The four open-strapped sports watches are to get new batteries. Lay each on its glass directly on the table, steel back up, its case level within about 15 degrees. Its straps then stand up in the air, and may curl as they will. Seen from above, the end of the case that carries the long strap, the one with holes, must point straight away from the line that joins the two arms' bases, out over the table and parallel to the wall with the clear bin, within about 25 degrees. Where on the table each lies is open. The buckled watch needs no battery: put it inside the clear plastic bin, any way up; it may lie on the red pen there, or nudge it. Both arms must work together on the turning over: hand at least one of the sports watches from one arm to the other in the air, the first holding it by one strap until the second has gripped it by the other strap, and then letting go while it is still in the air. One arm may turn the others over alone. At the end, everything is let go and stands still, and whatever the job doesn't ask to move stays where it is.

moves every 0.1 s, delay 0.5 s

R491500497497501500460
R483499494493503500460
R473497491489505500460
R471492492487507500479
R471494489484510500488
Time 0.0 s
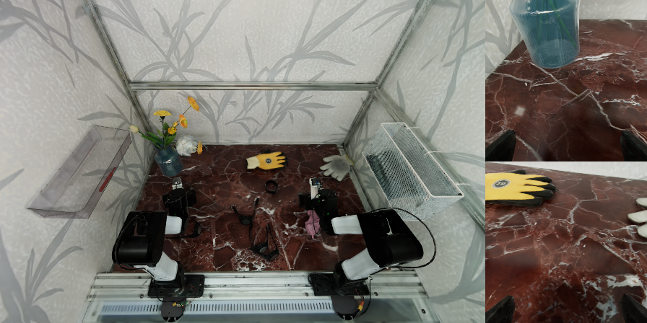C550 R581705377494549587599492511093 L425702375469544584595510529093

R473500484481512499500
R474504480479513498500
R475504478478514497500
R476506478477514496500
R476510476476514496500
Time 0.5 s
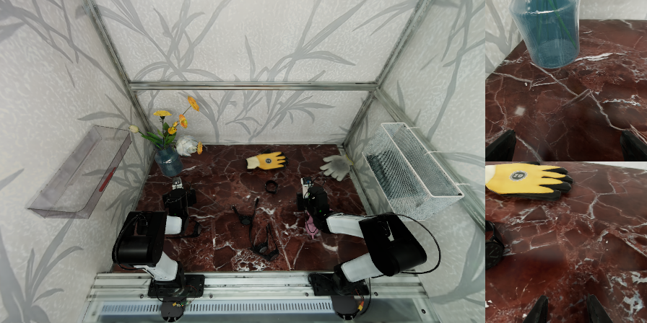C550 R570704374494557582599493513034 L425702375469544584595510529093

R477510474476514495500
R478509473477513495500
R477506474478513495500
R477505474478512495500
R476505473477512494500
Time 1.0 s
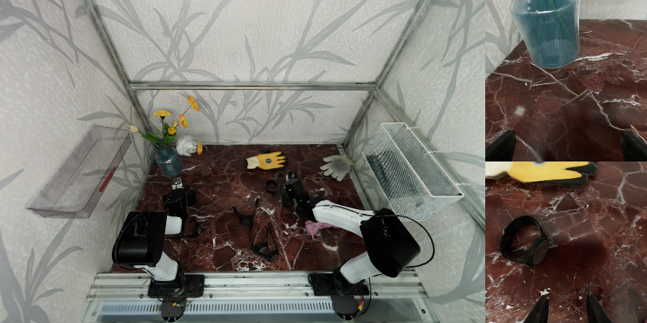C550 R553701370499573568600495506033 L425702375469544584595510529093

R475505472477511495500
R474505470476511495500
R475504469476511495500
R488504474481509495500
R491504474482508494500
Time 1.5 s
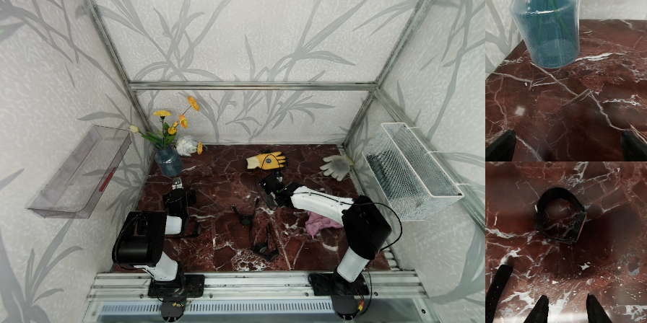C550 R538701365507587548600494497033 L425702375469544584595510529093

R493504474482507494500
R487503478483506495500
R492503480487505495500
R497503480488504494500
R499502482489504494500
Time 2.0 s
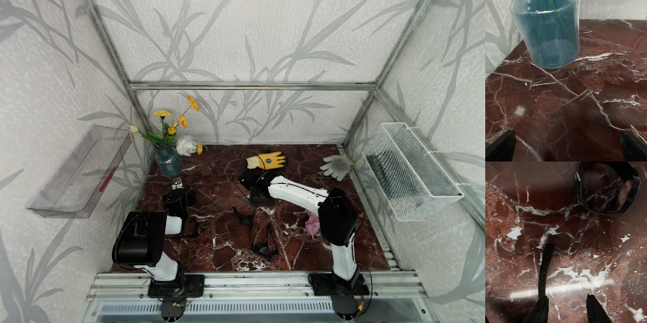C550 R524700360511595528599492490033 L425702375469544584595510529093

R497502484489504495500
R497503485490503495500
R499503484490503495500
R499503485491503495500
R499503485491503495500
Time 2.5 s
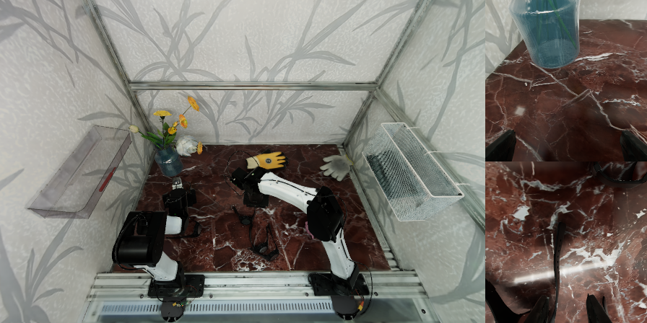C550 R517700356513598516598489486033 L425702375469544584595510529093

R500503486492502495500
R503503487493502495500
R505503489494501495500
R506503490495501495500
R506504491495501495500
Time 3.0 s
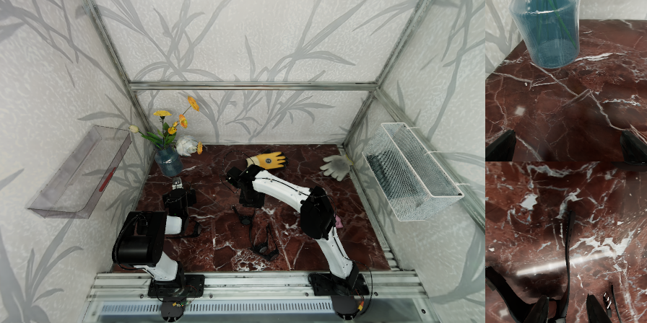C550 R513700355513599509598488484033 L425702375469544584595510529093

R506504491496501495500
R506504492496501495500
R505503493497501496500
R504501495498500497500
R502500498
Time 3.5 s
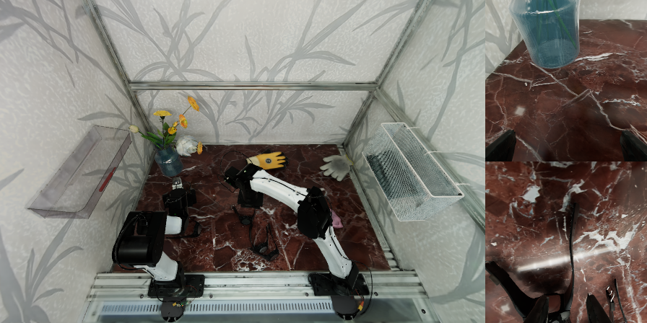C550 R512699353513599505598488483033 L425702375469544584595510529093

hold
hold
hold
hold
R501510500499498501500
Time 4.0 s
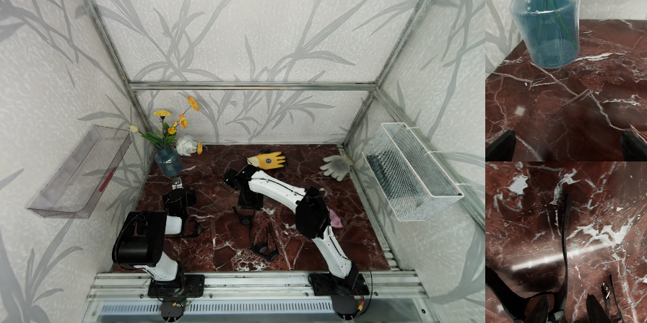C550 R514700351518598502597483483033 L425702375469544584595510529093

R502519501498496501500
R503531501498496501500
R502537502499497502500
R499532503501497503500
R498525505501498503500
R496514507502498504500
R497508506501499503500
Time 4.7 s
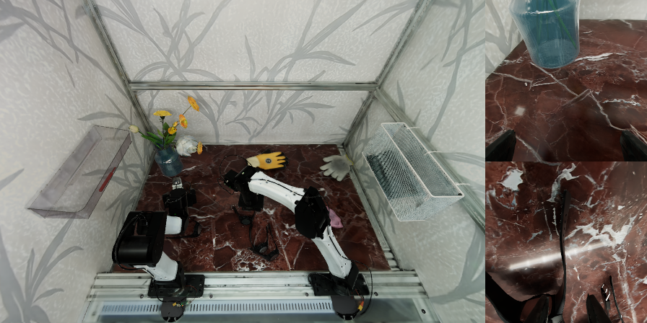C550 R514703351519598501597482484033 L425702375469544584595510529093

R500506504
R501504503
R502504503
R502504502
R502504502500499500467
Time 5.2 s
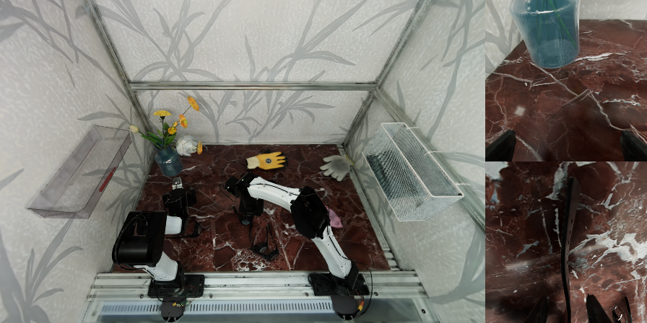C550 R514712350518598500597482486033 L425702375469544584595510529093

R502503501500500500467
R501501501500500500488
hold
hold
hold
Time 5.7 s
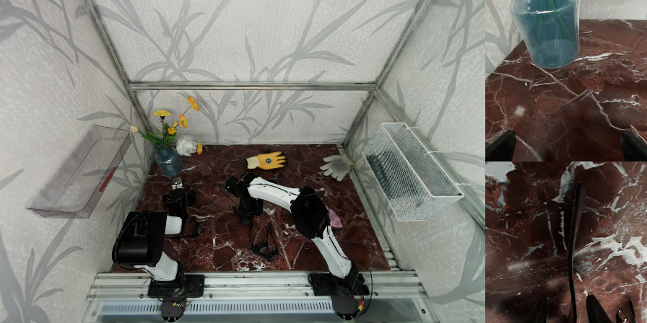C550 R514713351517599501598483487023 L425702375469544584595510529093

R501488500
R501477500
R501456500
R499438501
R500448500
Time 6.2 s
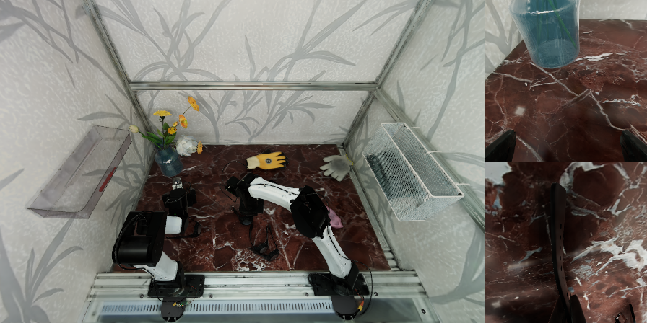C550 R514714351517599501598484487003 L425702375469544584595510529093

R505466496
R510486492498500497498
R508490493
R504490496
R503490497
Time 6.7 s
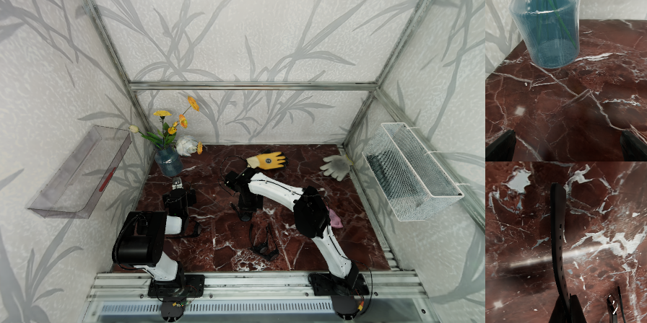C550 R512703353515599502598485487003 L425702375469544584595510529093

R502490498
R501490499
R500491500
R499492501
R499495501
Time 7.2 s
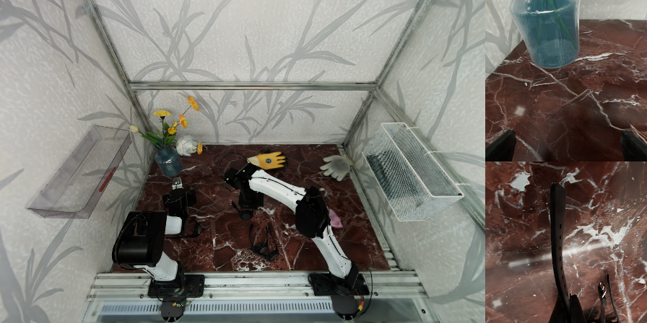C550 R514700351517598500598483487003 L425702375469544584595510529093

hold
hold
hold
R499499503502498504498 L509497498500505499460
R498498506504496509498 L517494496501510497460
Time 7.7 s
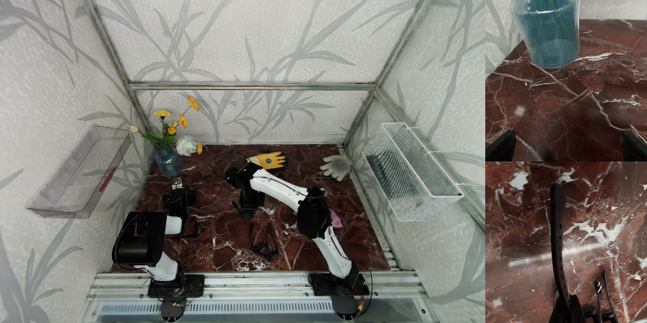C550 R514698351517599501598483487003 L425702375469544584595510529093

R497496509507494515498 L527490493501517495460
R494494515510493520498 L535490491501522494479
R489493520512492524498 L541492490500526494488
R484494522514490526498 L544494489499529494500
R481495523514489527498 L546495487499530494500
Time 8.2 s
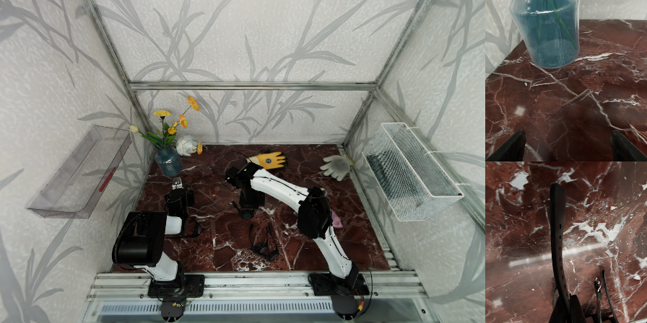C550 R515698351516599501598484488003 L425702375471544585595509528064

R480494523515489527498 L547494486499530493500
R479492525515489528498 L548494485499530493500
R479490526516488529498 L548493485499531493500
R478487526516488529498 L547493485499531493500
R477486525517487530498 L548491485500531493500
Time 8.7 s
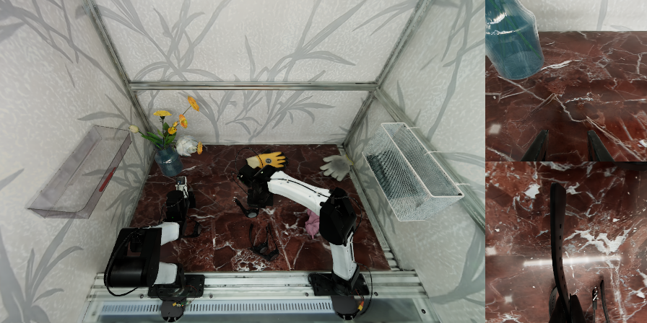C550 R518695352497599511600504494003 L437695374497541591600502503033

R476483524517487530498 L547486486501531493500
R477482524517487530498 L548481488503531493500
R477479524518487530498 L548478489504531492500
R478478524519487531498 L548479487504531492500
R478476522519486531498 L547482486502531492500
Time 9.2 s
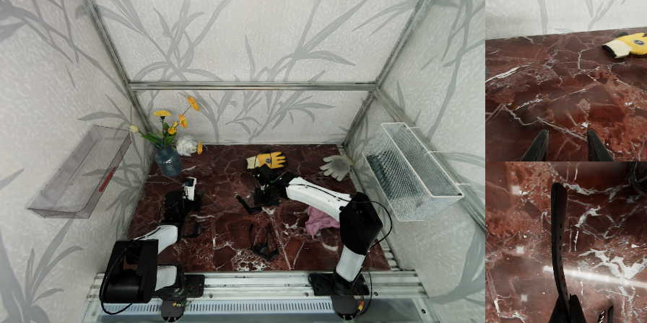C550 R518696357470593521595530506003 L453692369531540586595493469033

R479473522520486531498 L546484485502531493500
R479470522521486531498 L545483485502531492500
R480470520521486531498 L545483485502531492500
R482471519521485531498 L544483484502531492500
R483474518521485531498 L543482484503531492500
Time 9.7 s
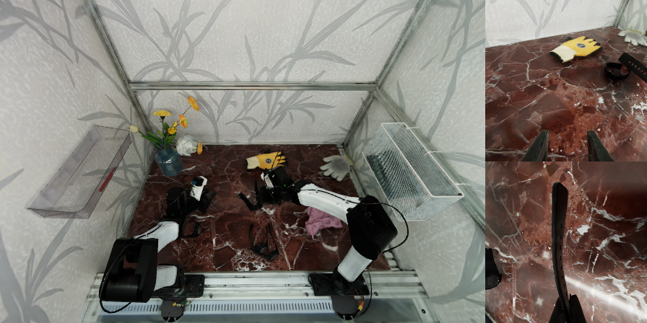C550 R517696362443577528582554519003 L469686366562533571578486439033

R485480515519486528498 L540482484503529492500
R487481511517487525498 L535485484503526493500
R489480508516488523498 L528486486503522494500
R491480505513490518498 L518489490503515495500
R493484503511492515498 L515490492503513496500
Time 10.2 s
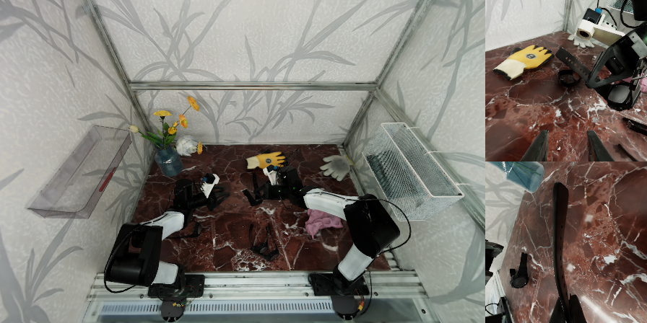C550 R514691369420551531560571537003 L485681362586525545550481416033

R494487502510493513498 L514492493502512497500
R496491501509493511498 L515492494502512497500
R498496501507494510498 L513493494501511497500
R499496501507494509498 L511496493500510497500
R498497501507495509498 L511497494500509497500
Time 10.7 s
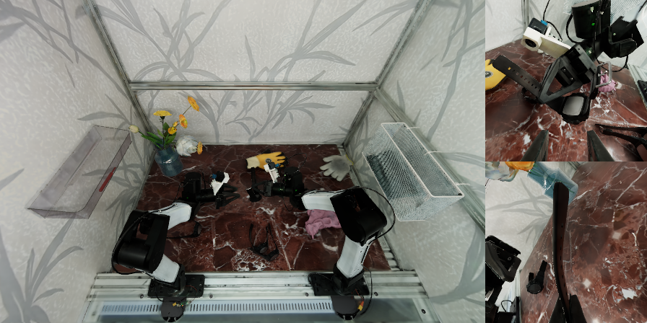C550 R512688373408528528539577551003 L496677359596518522526480406033

R498497500506495509498 L511496494501509497500
R499497500506495508498 L510495496501508498500
R499497499505496506498 L507495497501506498500
R500498499505496505498 L504496498500504499500
R500499499504497504498 L503499497499504499500
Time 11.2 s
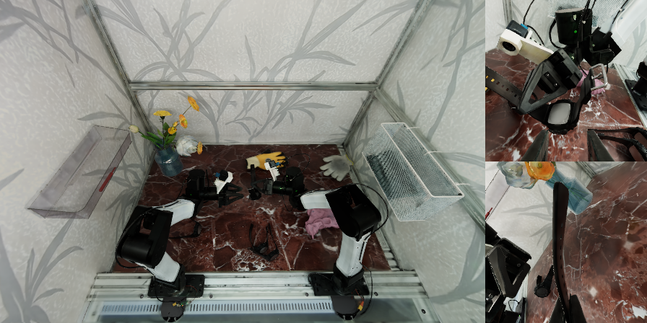C550 R511685375405517526529577557003 L500675357598515512515481403033

R500501499504497503498 L503499498499503499500
R500501499503498502498 L503500498499503499500
R500498499504499502498 L502500498
R500496499503499502498
R500498500
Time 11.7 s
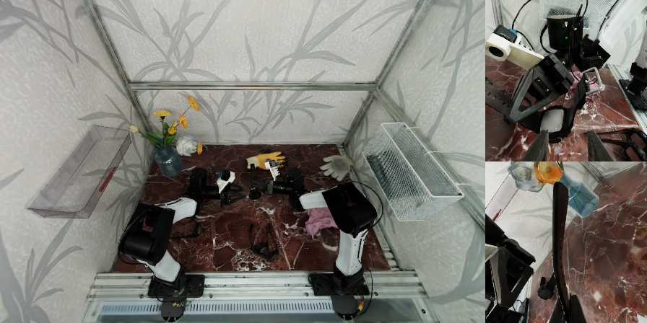C550 R510684375404511524524577559003 L502674356599514508510482402033

hold
hold
hold
hold
hold
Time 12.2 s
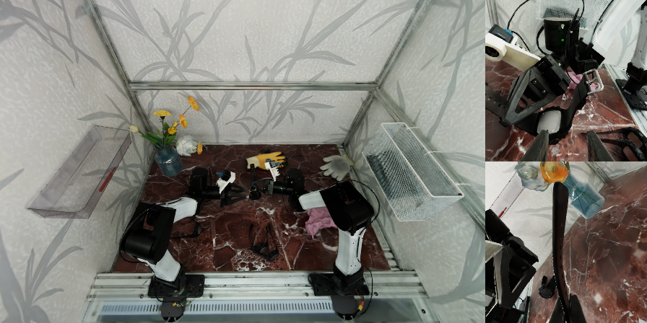C550 R510684375403508522520576562003 L503674356599513505508481402033

L503502499505499501500
L506504497510498501500
L508506495515497501500
L507509494517496501500
L510508498513495501500
L514505502509495501500
L511503505506496501500
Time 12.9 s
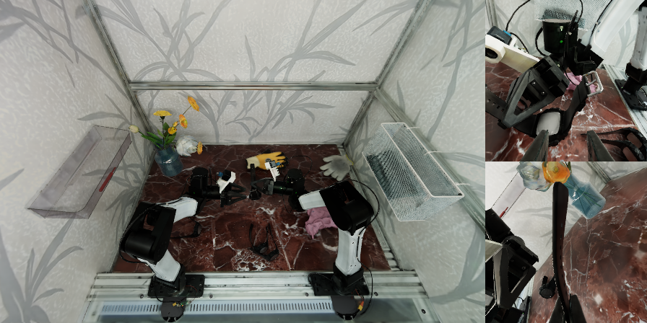C550 R510684375403508522520576562003 L504673355599512504507482402033

L510505506503496501500
L509503507502495501500
L510502507502496501500
L510500507502496501500
L508499509502496501500
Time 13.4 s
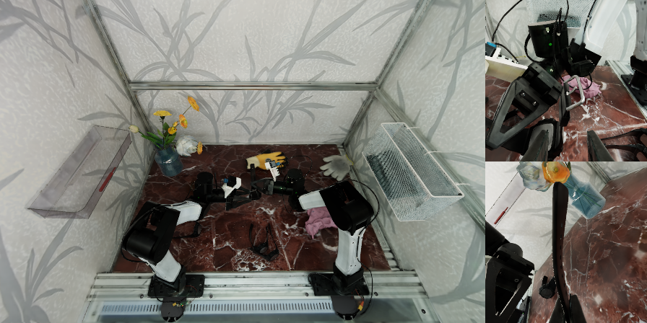C550 R510684375403508522520576562003 L509674353599512506506496400033

L505500507501496501500
L505501507500496500500
L506502506500496500500
L506502506500496500500
L504500506501496500500
